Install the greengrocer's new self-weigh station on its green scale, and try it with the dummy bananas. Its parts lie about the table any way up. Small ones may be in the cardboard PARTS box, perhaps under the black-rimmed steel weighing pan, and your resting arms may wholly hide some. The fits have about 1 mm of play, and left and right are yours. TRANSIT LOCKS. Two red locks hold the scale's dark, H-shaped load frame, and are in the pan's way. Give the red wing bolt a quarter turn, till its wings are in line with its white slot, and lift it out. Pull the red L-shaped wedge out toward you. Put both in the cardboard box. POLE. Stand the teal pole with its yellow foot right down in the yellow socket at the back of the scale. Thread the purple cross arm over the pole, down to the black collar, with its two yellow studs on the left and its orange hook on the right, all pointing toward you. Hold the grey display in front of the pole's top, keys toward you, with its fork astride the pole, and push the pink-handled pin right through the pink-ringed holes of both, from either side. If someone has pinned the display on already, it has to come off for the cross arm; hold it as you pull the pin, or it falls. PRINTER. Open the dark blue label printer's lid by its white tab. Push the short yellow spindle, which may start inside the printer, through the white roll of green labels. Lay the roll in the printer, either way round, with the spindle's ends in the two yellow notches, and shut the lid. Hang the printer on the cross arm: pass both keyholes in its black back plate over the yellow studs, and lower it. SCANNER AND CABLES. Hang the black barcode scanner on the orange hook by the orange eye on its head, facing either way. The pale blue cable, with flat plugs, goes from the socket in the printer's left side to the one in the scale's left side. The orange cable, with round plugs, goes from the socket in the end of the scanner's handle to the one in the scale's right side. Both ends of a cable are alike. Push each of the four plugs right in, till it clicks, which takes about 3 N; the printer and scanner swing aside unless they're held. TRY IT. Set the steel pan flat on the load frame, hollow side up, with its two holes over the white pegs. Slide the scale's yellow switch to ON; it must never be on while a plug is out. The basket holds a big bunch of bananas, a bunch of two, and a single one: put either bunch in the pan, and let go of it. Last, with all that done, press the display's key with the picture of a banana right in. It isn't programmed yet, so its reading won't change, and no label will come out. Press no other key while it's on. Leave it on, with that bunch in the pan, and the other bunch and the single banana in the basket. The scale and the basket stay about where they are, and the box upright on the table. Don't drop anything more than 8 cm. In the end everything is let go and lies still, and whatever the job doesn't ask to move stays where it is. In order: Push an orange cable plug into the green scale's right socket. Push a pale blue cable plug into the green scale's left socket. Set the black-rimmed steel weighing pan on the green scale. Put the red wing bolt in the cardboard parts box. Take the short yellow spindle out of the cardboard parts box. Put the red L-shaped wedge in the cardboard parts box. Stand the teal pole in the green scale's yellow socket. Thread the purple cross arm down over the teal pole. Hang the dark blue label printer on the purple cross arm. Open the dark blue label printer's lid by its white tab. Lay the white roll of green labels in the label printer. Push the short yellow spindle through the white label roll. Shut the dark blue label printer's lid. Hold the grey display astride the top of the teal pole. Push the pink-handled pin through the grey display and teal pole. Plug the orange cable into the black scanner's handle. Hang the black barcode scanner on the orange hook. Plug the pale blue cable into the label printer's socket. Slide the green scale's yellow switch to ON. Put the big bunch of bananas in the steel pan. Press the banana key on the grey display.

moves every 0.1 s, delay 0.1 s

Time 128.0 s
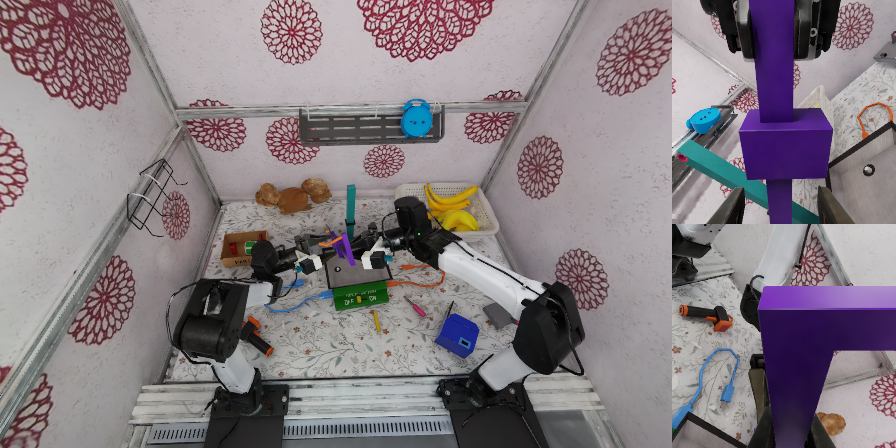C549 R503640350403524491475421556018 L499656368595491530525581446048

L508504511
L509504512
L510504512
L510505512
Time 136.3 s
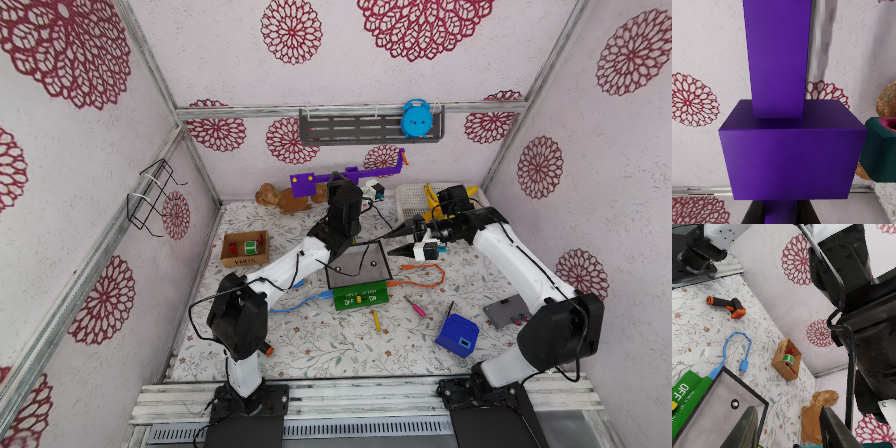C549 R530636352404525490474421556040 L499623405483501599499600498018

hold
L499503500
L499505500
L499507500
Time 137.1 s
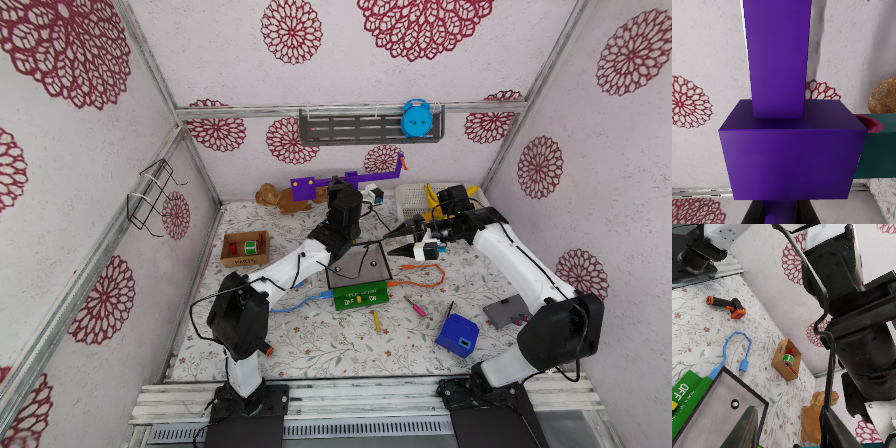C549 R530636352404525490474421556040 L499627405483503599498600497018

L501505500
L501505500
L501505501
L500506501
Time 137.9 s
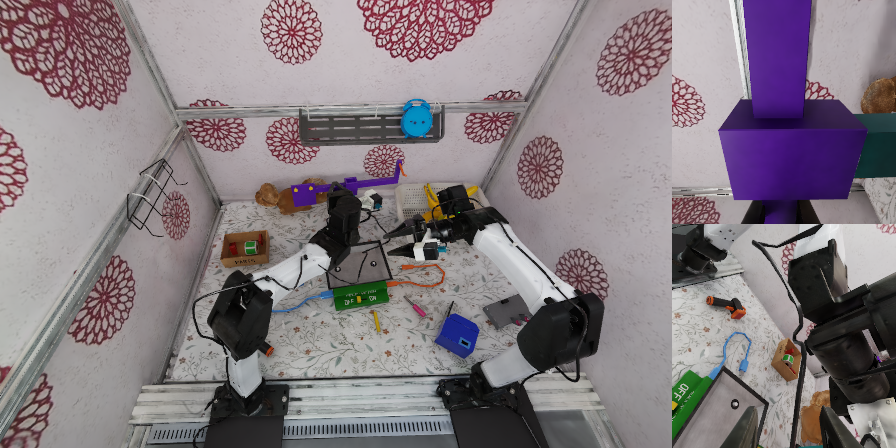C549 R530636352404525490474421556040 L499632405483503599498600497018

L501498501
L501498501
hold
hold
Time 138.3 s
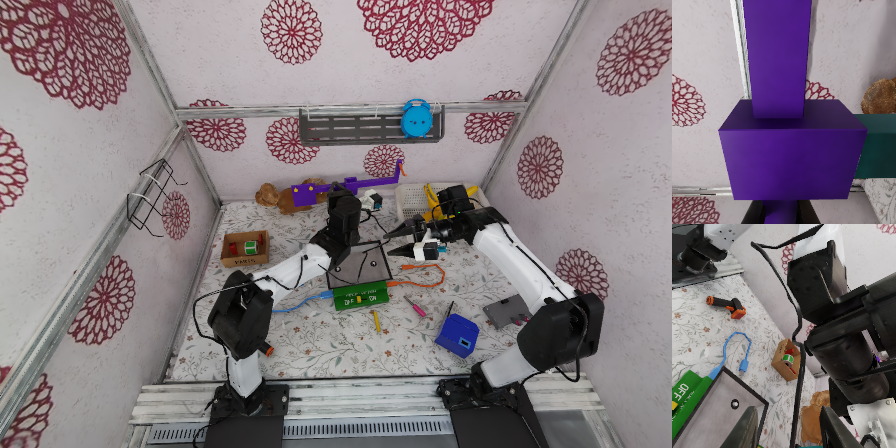C549 R530636352404525490474421556040 L499632405483502599499600498018

hold
hold
hold
R509510495496507491540 L500508500500500500514
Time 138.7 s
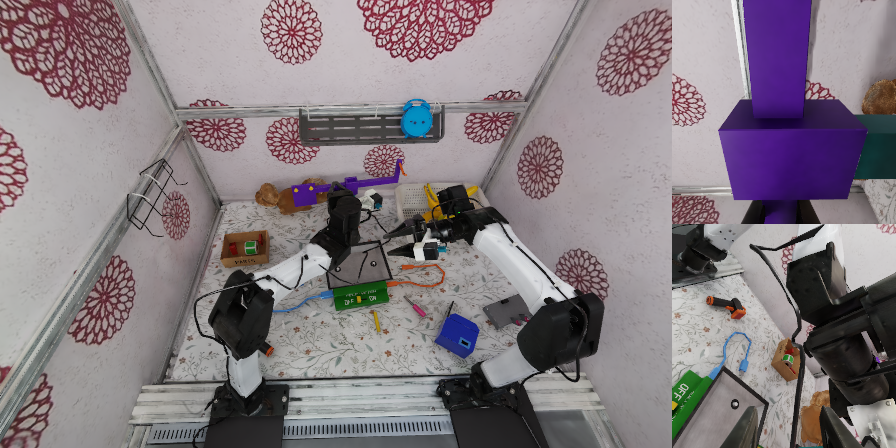C549 R530636352404525490474421556040 L499632405483502599499600498018

R518520490492515482540 L500517500500500500508
R526528485489521474531 L500527500500500500506
R531531480487524469512 L501534501
R533534481486526467506 L502536501
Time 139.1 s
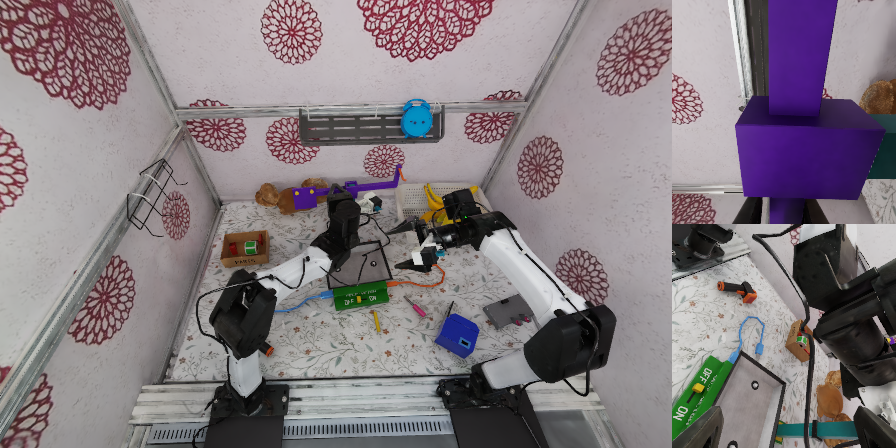C549 R535640349409542502469430564090 L499638405483501598500600499025

R535540482484527466500 L501533500
R537545481483528465500 L501530499
R536544480483527465500 L501528499
R538543479484527465500 L501528500
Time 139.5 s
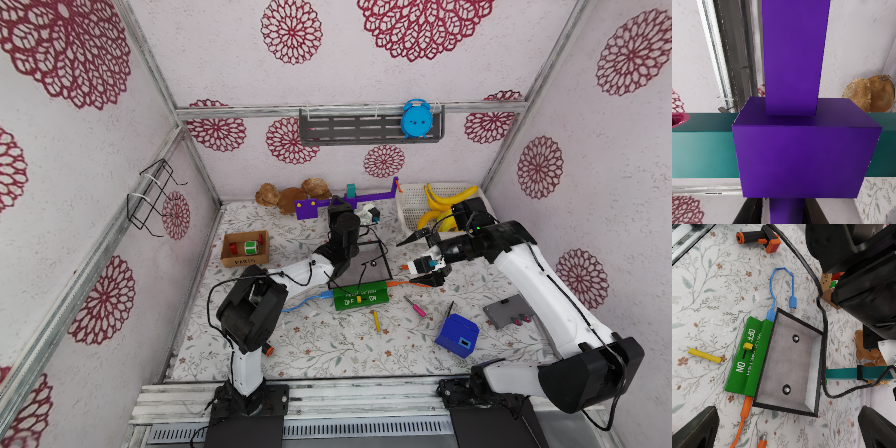C549 R542648345426566514468448579090 L498648405482502598499600498025

R540541479484528465500 L501529500
R542540479485529465500 L502529499
R543538479485529465500 L502528499
R544537478486529464500 L501526499
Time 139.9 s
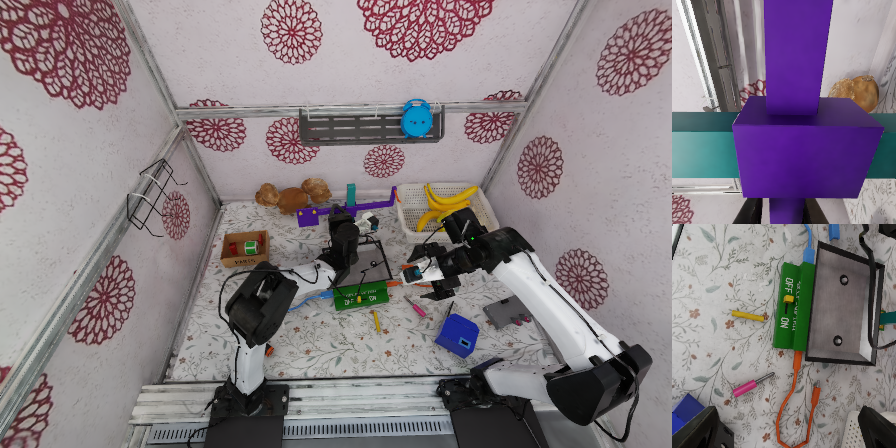C549 R552660339460590516477473593090 L499659406482502598500600498025

R545535478487529464500 L501524499
R545536478487528464500 L501515499
R545536478486529463500 L501508499
R545534477486528463500 L501503499
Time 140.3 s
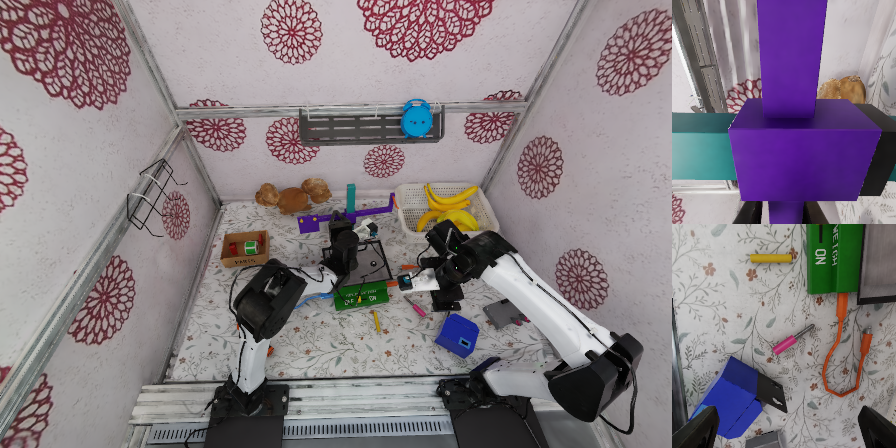C549 R561670334494599509496490599090 L499664406482501598501600499025

R544531476487527463500 L501504499
R545529475488527464500 L501504499
R544526474488526464500 L501504499
R544525474488525464500 L501504499
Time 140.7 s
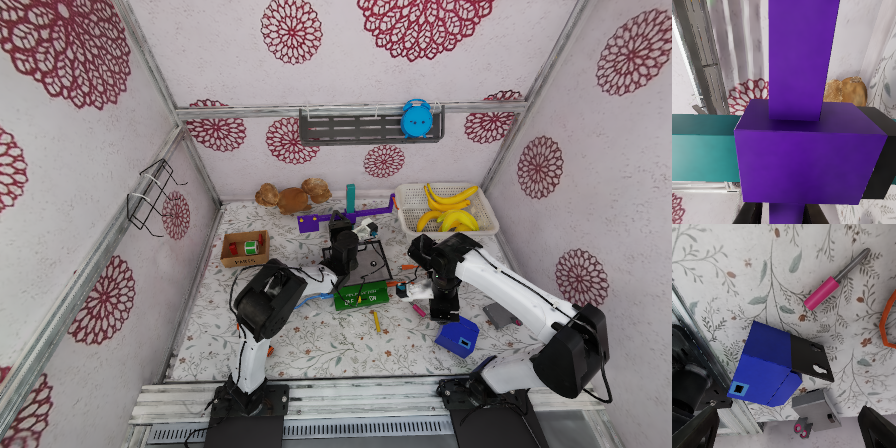C549 R571681329527596492522502598090 L499664405482501598501600499025

R542523473487524463500 L501504499
R542521473487524463500 L501503500
R542519473487523463500 L501503500
R532509478491516473500 L500503500
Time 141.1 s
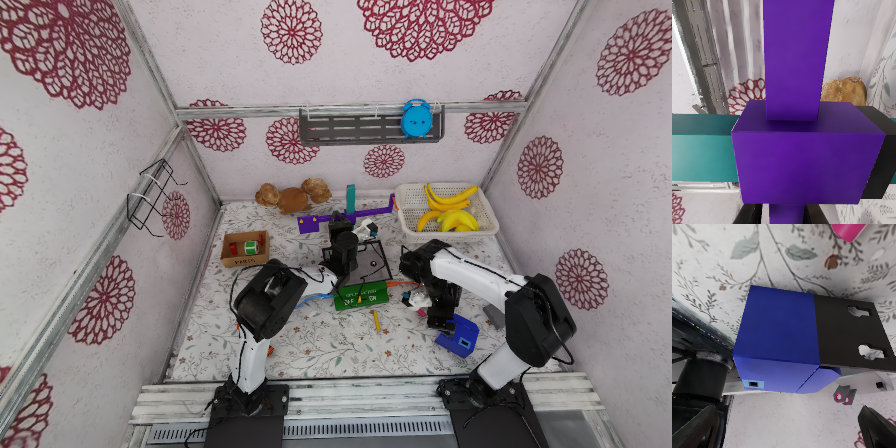C549 R581692323551580469547504588090 L499664405482501598501600499025

R524499484494508482500 L500503500
R515491489497502490500 L500503500
R513489489496500492500 L500503500
R513490489495499493500 L500503500
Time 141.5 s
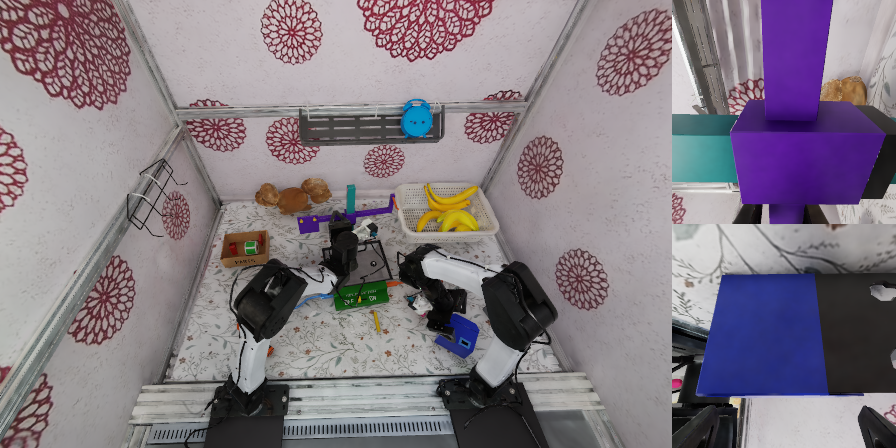C549 R584694322556575464555500584090 L499664405482501598500600499025

R513490489494498493500 L500503500
R512490489494498494500 L500503500
R510490489494498495500 L500502500
R508489490494499496500 L500502500
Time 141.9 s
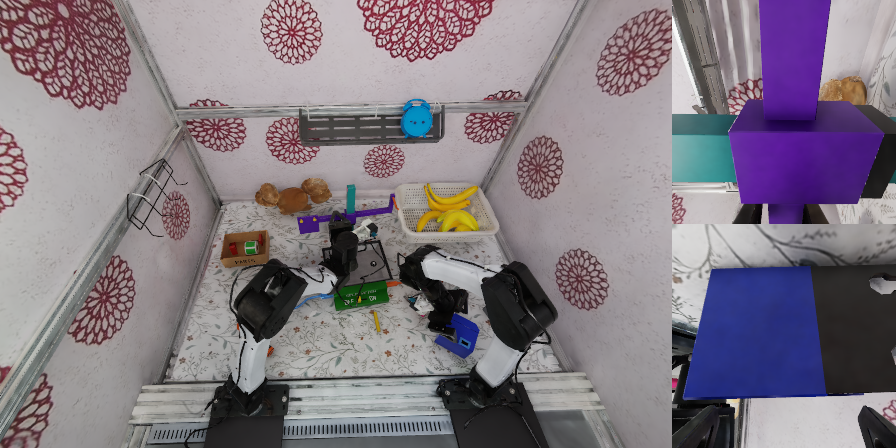C549 R586694322558573465554498584090 L498664405482501598500600499025

R507490490494500497500 L500502500
R506490490494500497500 L500502500
R505490490494500497500
R505490490494500497500
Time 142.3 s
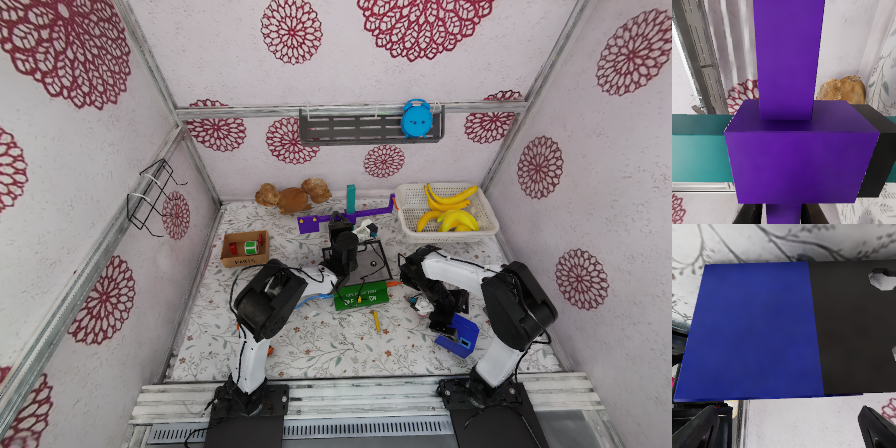C549 R586694322559573465554498584090 L498664405482501598500600499025

R505490490494500497500
R505490490494500497500
R505490490494500497500
R505490490494500497500
R505490490494500497500
R505490490494500497500
R504495491498499503500 L502500490500500500517
R503499491502498510500 L503500480500500500517
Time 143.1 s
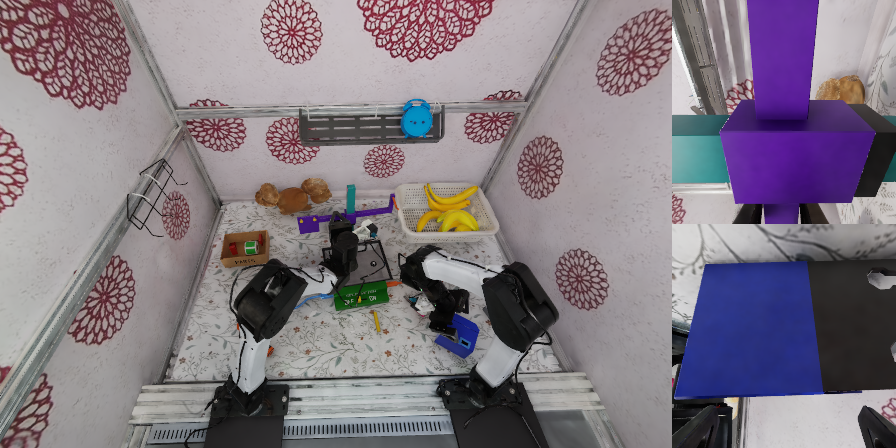C549 R586694322558574465553497585090 L499665405482502598499600498032

R503501492503499510500 L504498470500500499509
R499505498503499509500 L503488467503499497500
R496509504502499506500 L501488474502499498500
R497515504502500505500 L499485485503498497500
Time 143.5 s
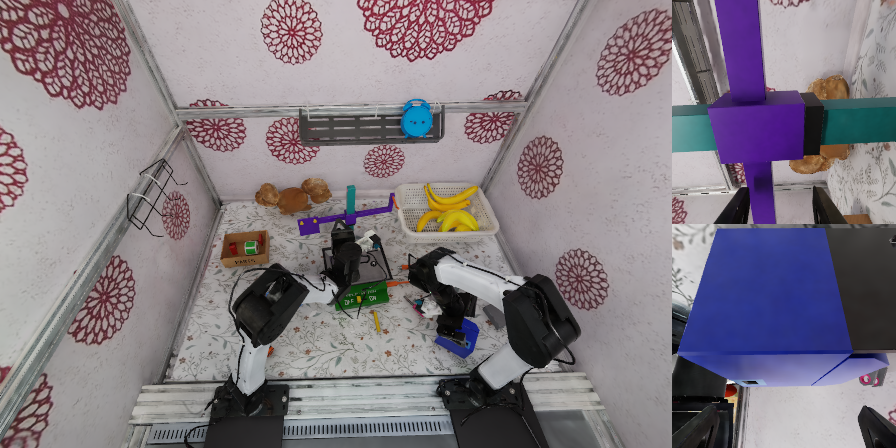C549 R588692318554577467552500585091 L502670395486505599495600494042

R498519504503500504500 L494479495504497495500
R499523505504500504500 L491476498505496495500
R497525509506500505500 L492477499505496495500
R496526514508500506500 L493478499505497495500
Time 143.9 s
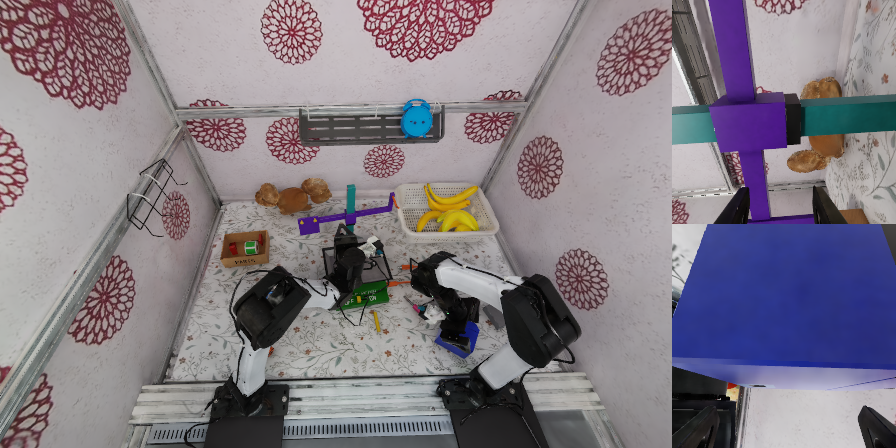C549 R591693314556573461553505585091 L503670394485505599495600494042

R493525518510500507500 L493478499505497495500
R491526521512500507500 L495479499504498495500
R491526521512499507500 L496484500504498496500
R492528521512499507500 L498492501502499497500
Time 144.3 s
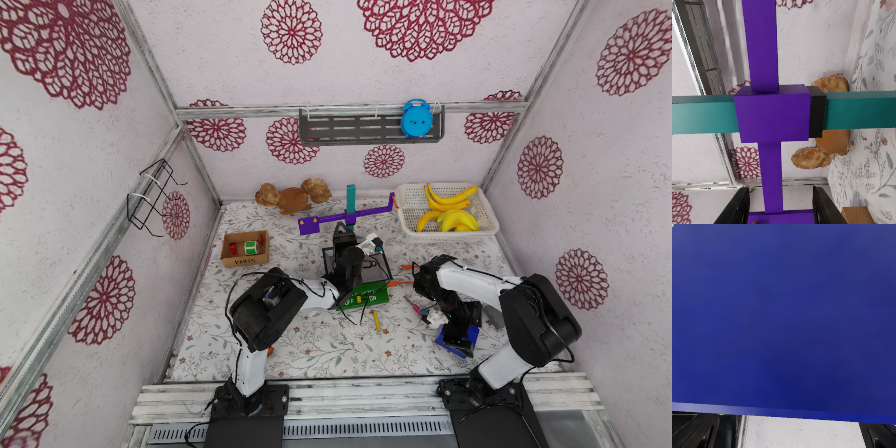C549 R593695312556572460553506585091 L501666394484502599498600497042

R493528521512499507500 L499499502
R493527522513499507500
R490527522513500508500
R488526523513500509500
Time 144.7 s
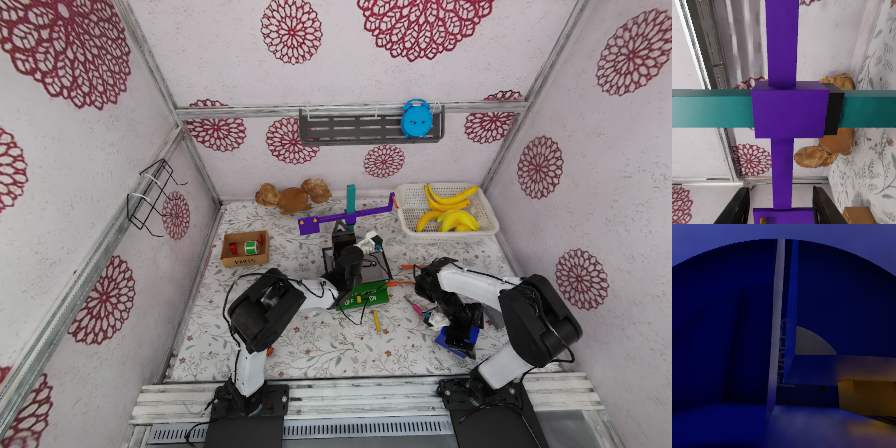C549 R594696311558571460552505585091 L501664394483501599499600498042

R486526524513501509500
R485526524513501509500
R485526524513500509500
R486525524513500509500 L502501501
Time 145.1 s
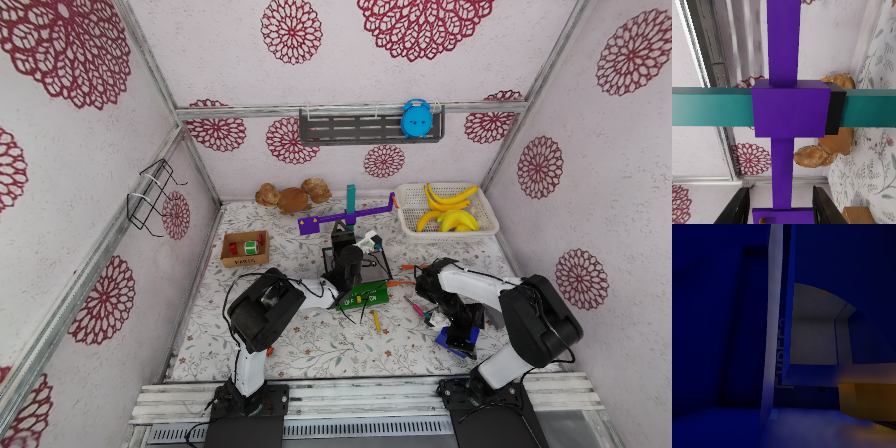C549 R595696311558571460552505585091 L501664394483501598500600499042

R486525524513500509500 L502501501
R486525524513500509500 L501502500
R486525524513500509500 L501503500
R486525523513500509500 L501503500
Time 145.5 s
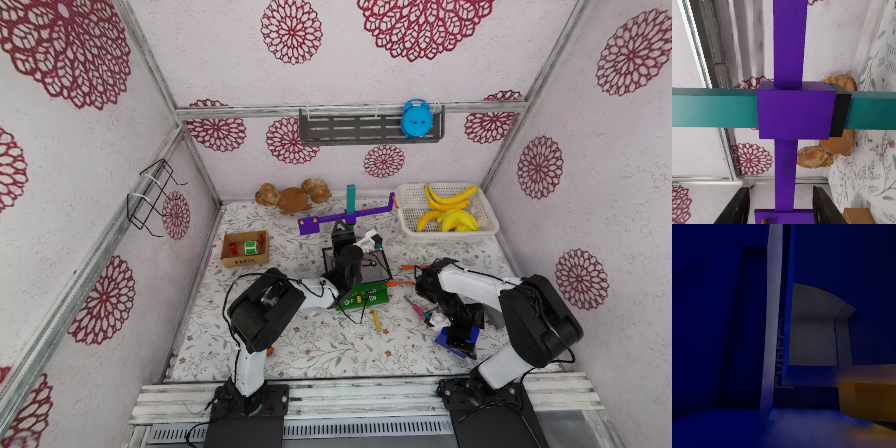C549 R595696311558571460552505585091 L501664394483501598500600499042

R486525524513500509500 L500503500
R486525524513500509500 L500503500
R486525524513500509500 L500503500
R500500500500500500500 L500500500500500500500
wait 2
R499502503
R499503504
R499503505
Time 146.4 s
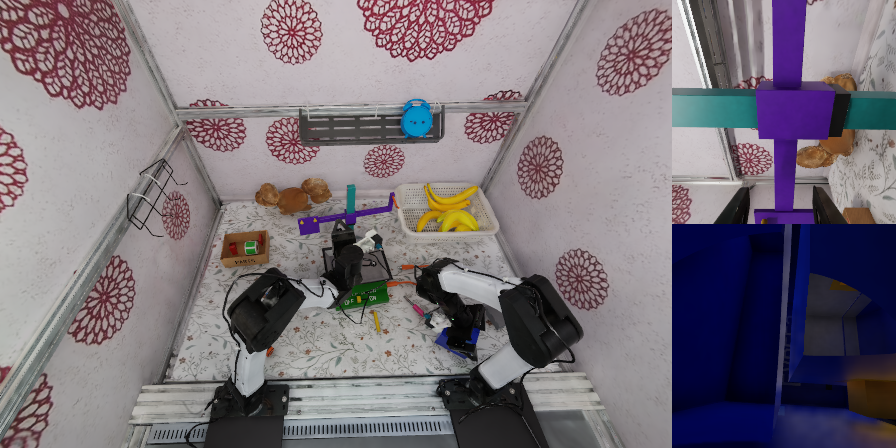C549 R595695310558570458553507585091 L501664394483501598500600499042

R499503505
R499503505
R499503504
R499503504
R499503504
R499503504
R499503504
R499502504
R499502503
R499502501
hold
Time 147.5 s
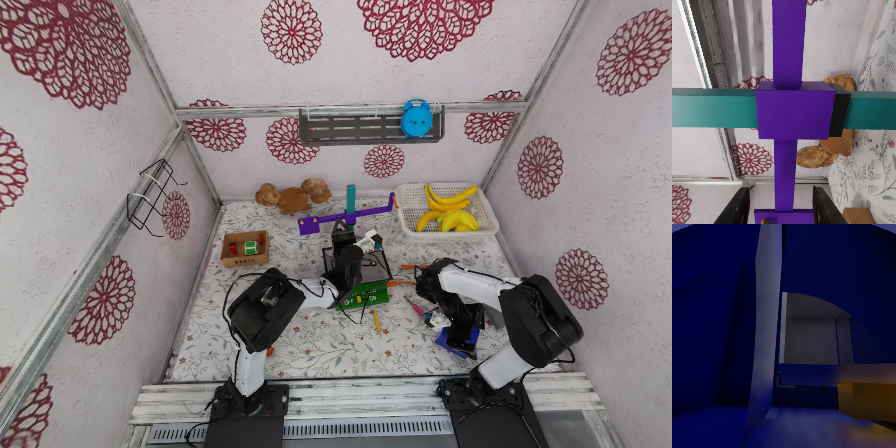C549 R595696311558571460552506585091 L501664394483501598500600499042

hold
hold
R499501500
R500500500
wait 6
R496496503
R491493507501499501500
R488492511503500502500
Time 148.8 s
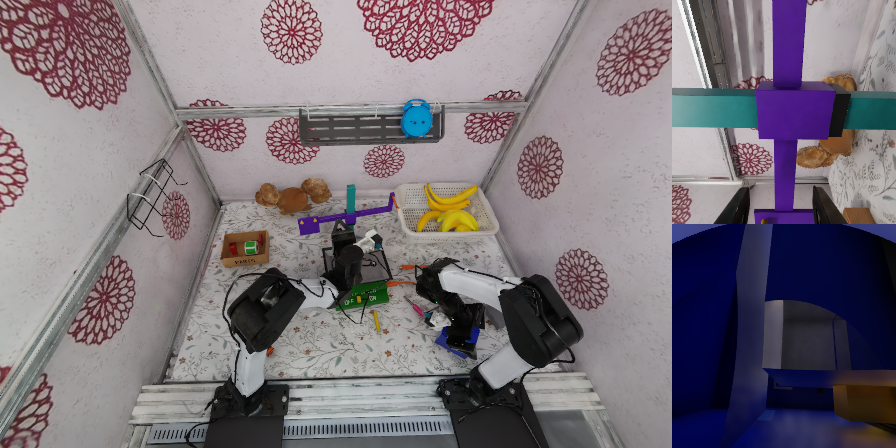C549 R595696312557572461553505585091 L501664394483501598501600499042

R487492513504500503500
R489493510503500502500
R493494505
R494495505501500501500
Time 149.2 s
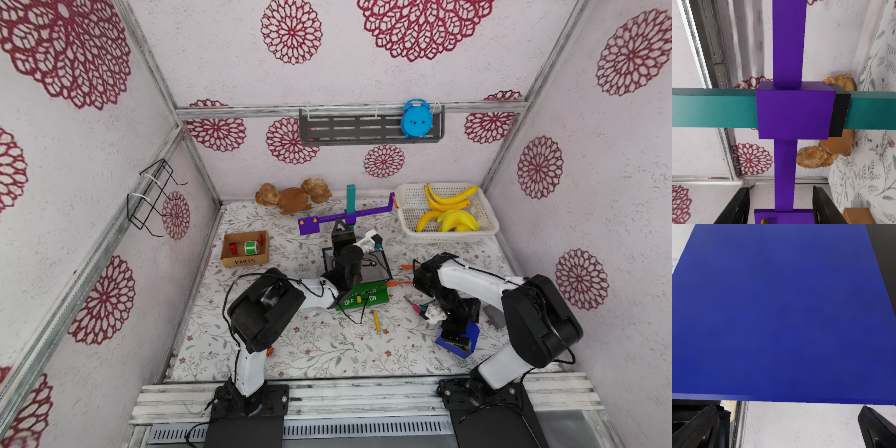C549 R591695316554576464553503585091 L501664394483501598501600499042

R494495505502500501500
R493495507503500501500
R493495508504500502500
R493495507503500501500
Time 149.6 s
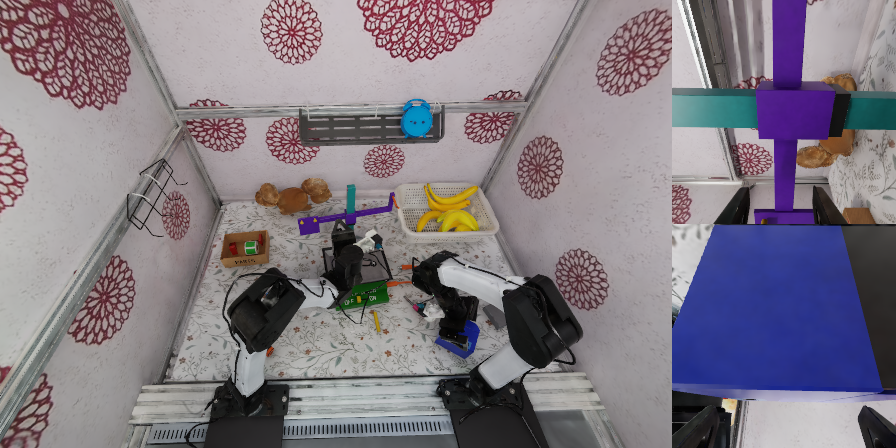C549 R590695317552578466553502585091 L501664394483501598501600499042

R495495506503500501500
R496495505
R497496503
R497495502
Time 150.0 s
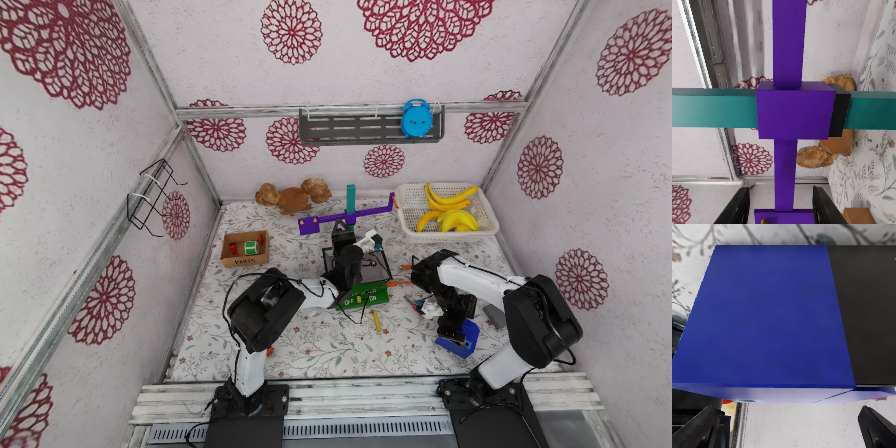C549 R589695319551579467553501585091 L501664394483501598501600499042

R497495502
R498495502
R498495502
R499496500
R500496499
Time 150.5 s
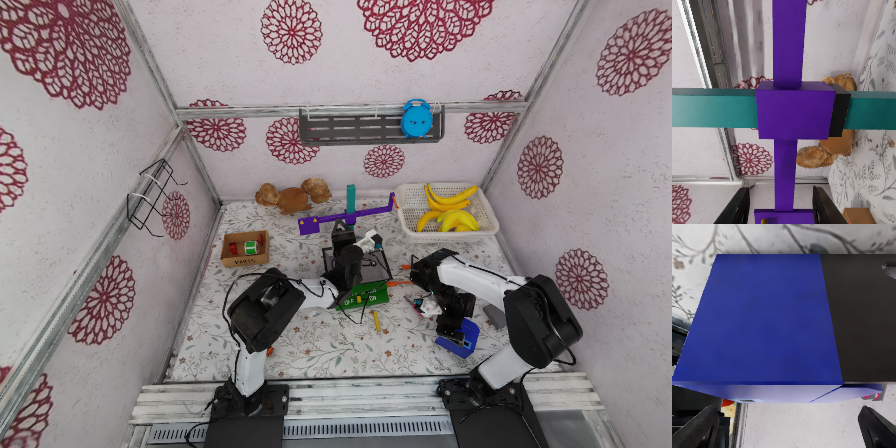C549 R588694320550580469553500585091 L501664394483501598501600499042

R501497498
R502497498
R502498497
R502499498
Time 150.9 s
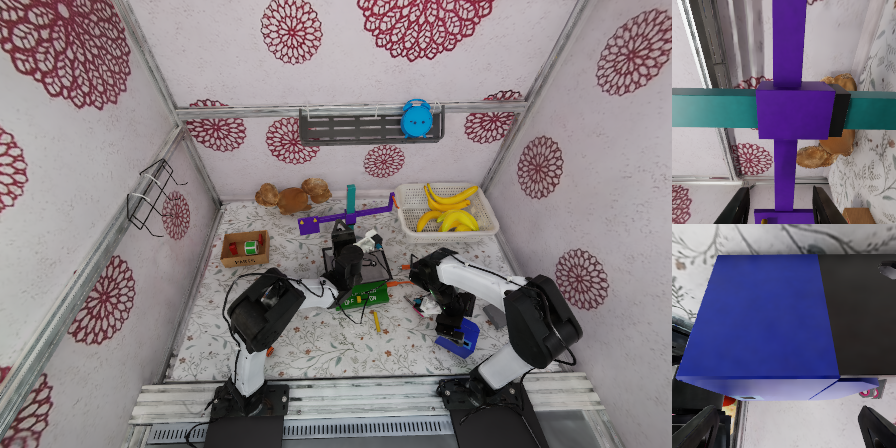C549 R588694319551580468553500585091 L501664394483501598501600499042

hold
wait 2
R502504499499500498500
R503507498498500496500
R504511498497499494500
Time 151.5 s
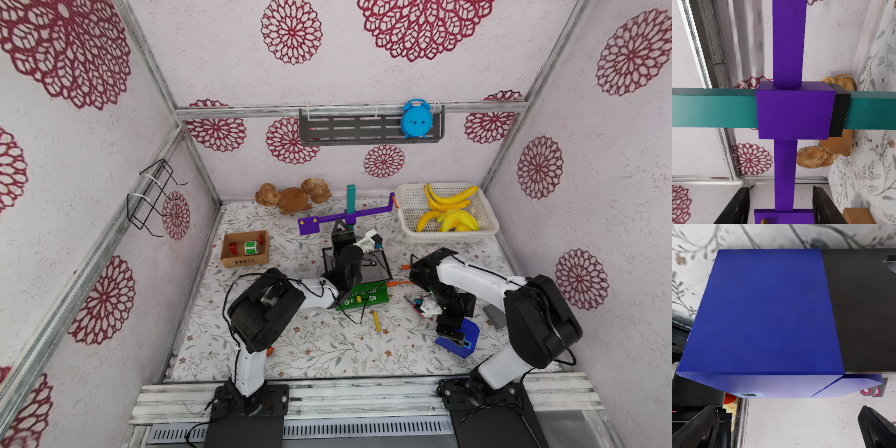C549 R588694319551580468553500585091 L501664394483501598501600499042

R506514497496499493500
R506516497496499493500
R506516498498499494500
R504515500499499495500
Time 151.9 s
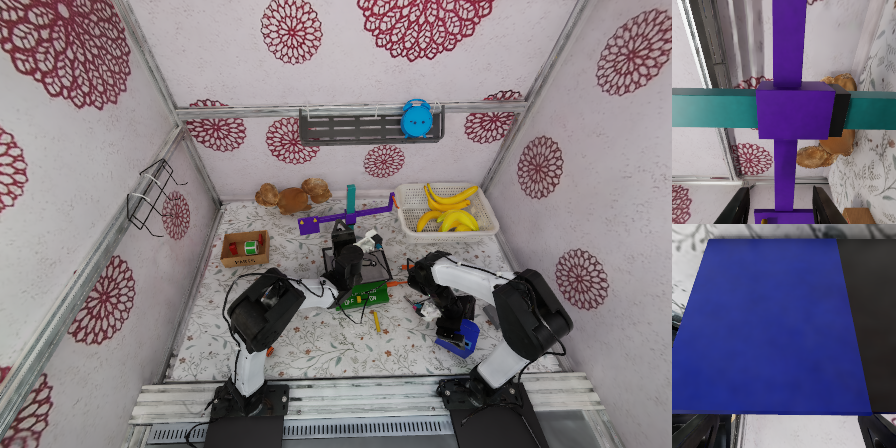C549 R590697317556574464553501585091 L501664394483501598501600499042

R504514500500499496500
R504514500500499497500
R505514499500499497500
R504513500499499497500
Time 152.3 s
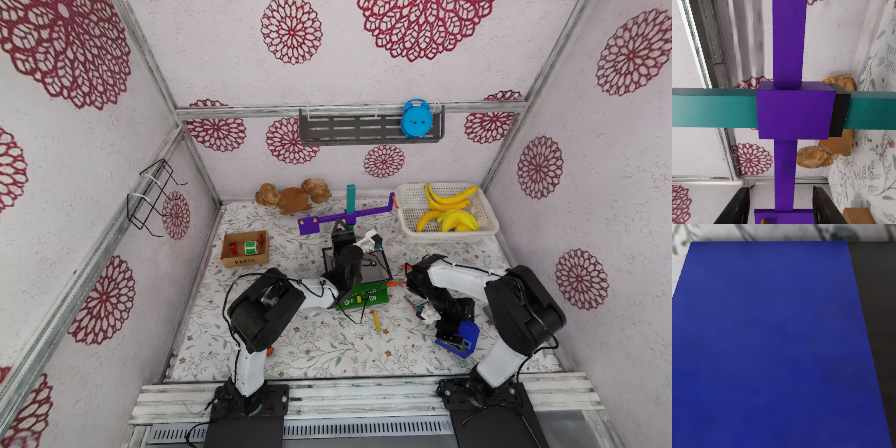C549 R590699317558572463553501585091 L501664394483501598501600499042

R503511501
R502509501
R502507501
R502506500
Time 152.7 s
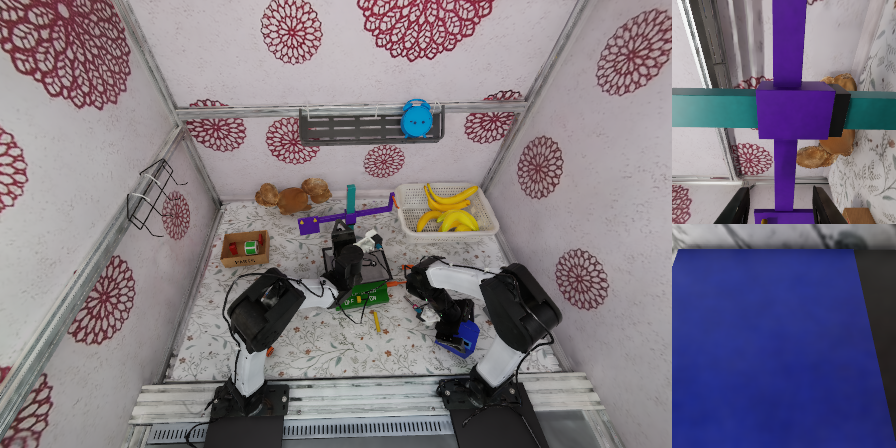C549 R591700317559571463553501585091 L501664394483501598501600499042

R502506500
R502506500
R502505500
R501504501
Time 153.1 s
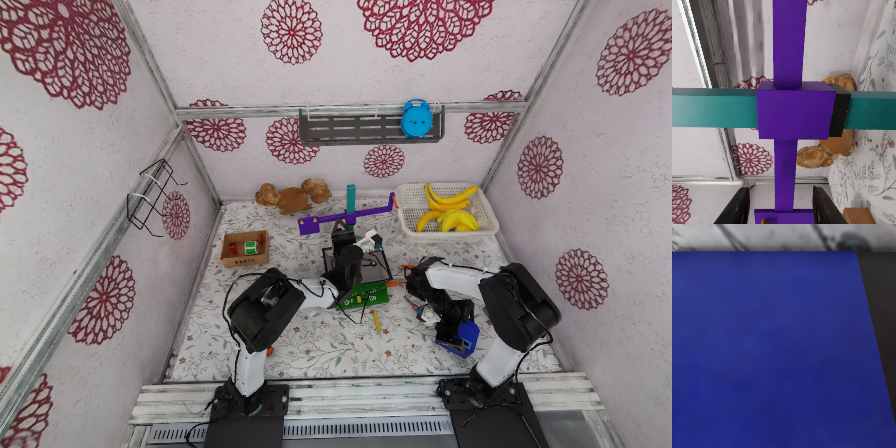C549 R591701317560571463552500585091 L501664394483501598501600499042

R500502501
hold
hold
hold
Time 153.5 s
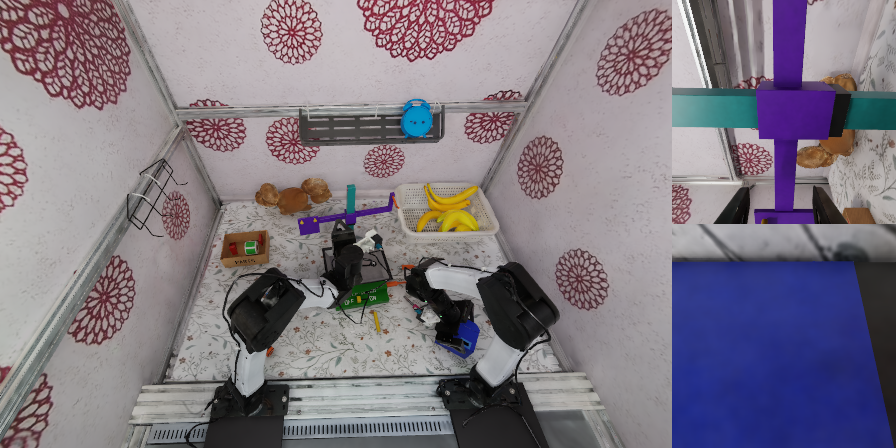C549 R591702317560571463552500585091 L501664394483501598501600499042

hold
R500500499500500500495
R500500499500500500495
R500500499500500500490
R500499500500500500490
R500499500500500500490
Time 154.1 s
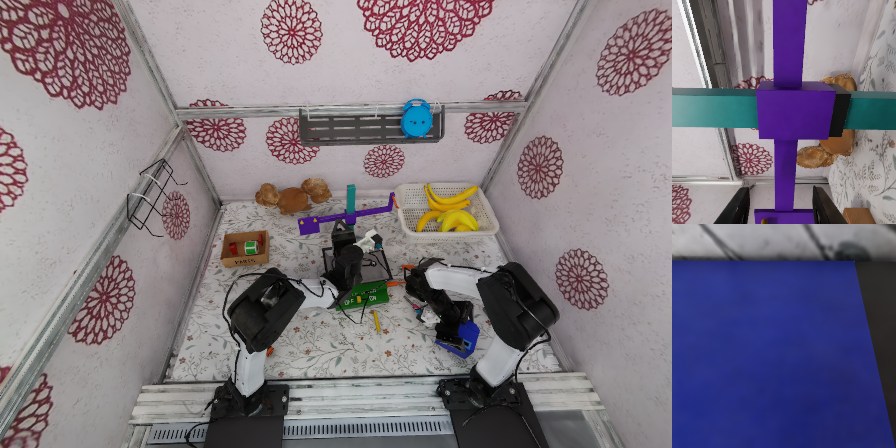C549 R591702317561571463552500586083 L501664394483501598501600499042

R500500500500500500495
R500500500500500500495
R497490503509500501495
R494481506517500501505
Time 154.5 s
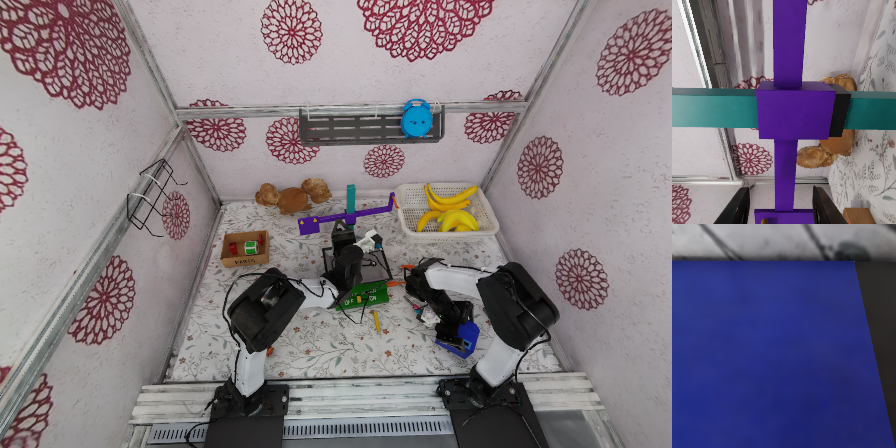C549 R591702317561571464552499586083 L501664394483501598501600499042

R492476508526500502500
R494473509530501502500
R498475507531502500500
R501478506531503499500
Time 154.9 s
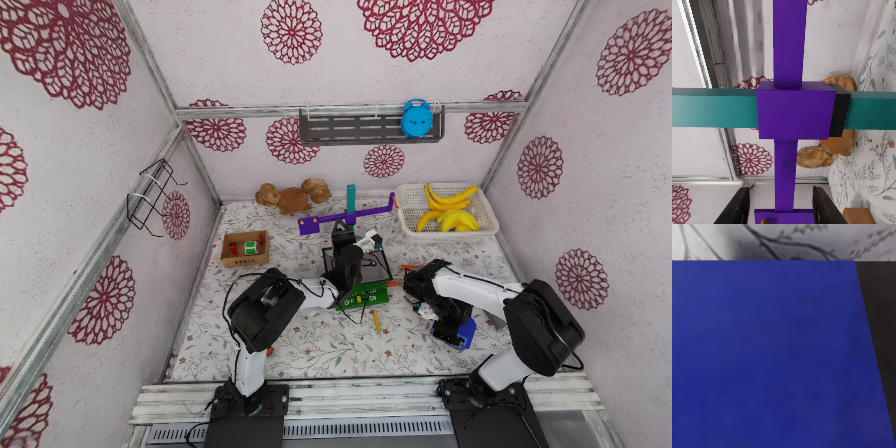C549 R587696320557580484551481584083 L501664394483501598501600499042

R503485504522503498500
R504490504514503498500
R505493504507502498500
R504495503504501498500
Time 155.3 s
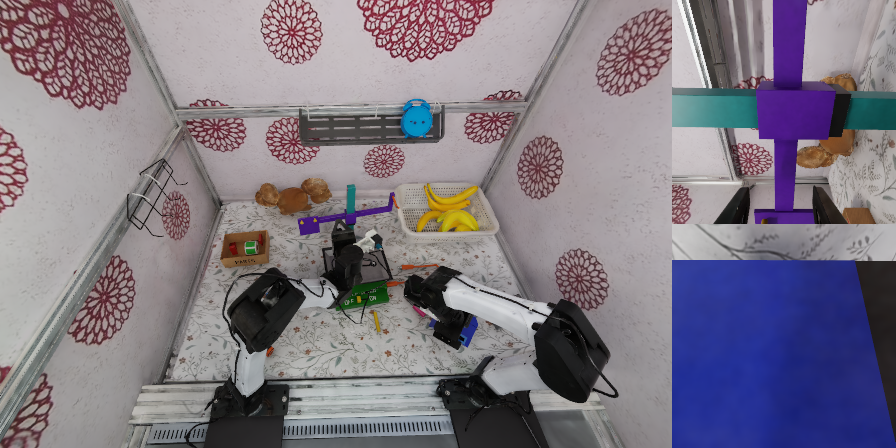C549 R587693320557582498553465577083 L501664394483501598501600499042

R504495503504500498500
R504495503503500498500
R503495502503500499500
R502496501
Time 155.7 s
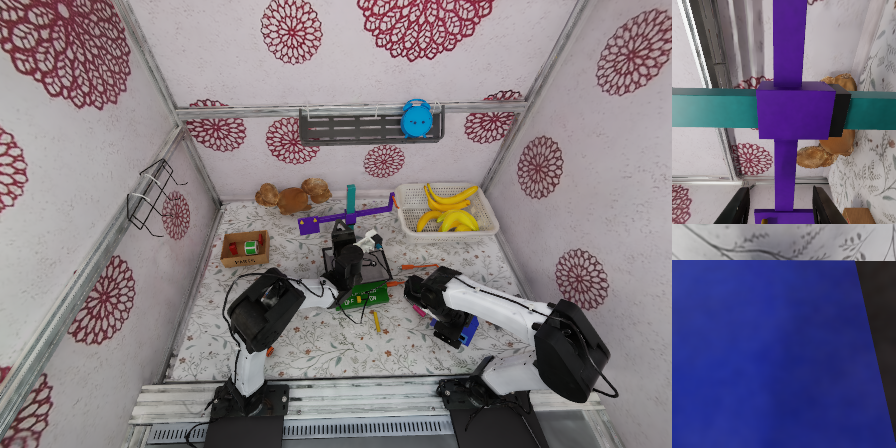C549 R587692321558581500553463576083 L501664394483501598501600499042

R501497501
R501498500
hold
hold
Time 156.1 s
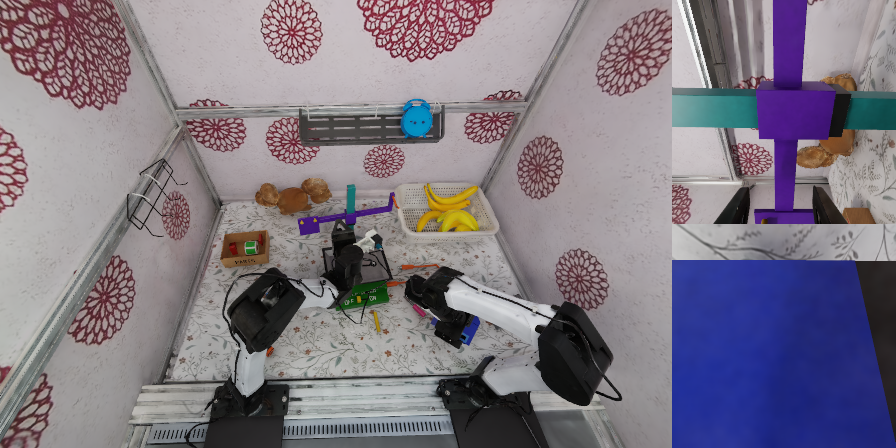C549 R588691321558581501553462576083 L501664394483501598501600499042

hold
hold
R494499505504509506500 L504497493504511503540
R489499509508519512500 L509493485508522505540
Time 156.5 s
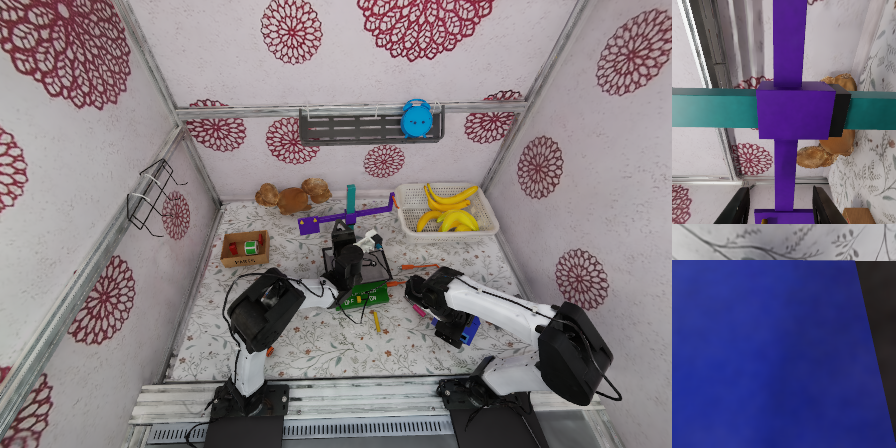C549 R588691321558581501553461575083 L501663394484500599501600500060

R483497514511527517500 L512491478511532508531
R478497517513531520500 L516481476514537509511
R475497519514532522500 L520471475517540507506
R474497521514533523500 L523469473518541507500
